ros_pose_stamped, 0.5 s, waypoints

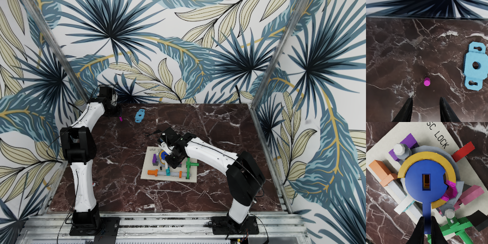R 264 -32 102, 17 21 -96, 75 -66 -1, 10. L 579 320 95, 50 3 -87, 5 -100 0, 35. Camera -113 -65 890, 62 -1 -79, -1 -100 1
right_pose: {position: {x: 0.2642, y: -0.0317, z: 0.1023}, orientation: {x: -0.902, y: -0.408, z: -0.123, w: 0.061}}
right_gripper: {position: 0.0100}
left_pose: {position: {x: 0.5791, y: 0.3204, z: 0.0954}, orientation: {x: -0.966, y: -0.025, z: -0.259, w: 0.007}}
left_gripper: {position: 0.0346}

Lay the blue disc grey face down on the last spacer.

right_pose: {position: {x: 0.2615, y: -0.0350, z: 0.1026}, orientation: {x: -0.903, y: -0.408, z: -0.115, w: 0.064}}
right_gripper: {position: 0.0220}
left_pose: {position: {x: 0.5833, y: 0.3218, z: 0.0738}, orientation: {x: -0.965, y: 0.057, z: -0.254, w: -0.014}}
left_gripper: {position: 0.0468}
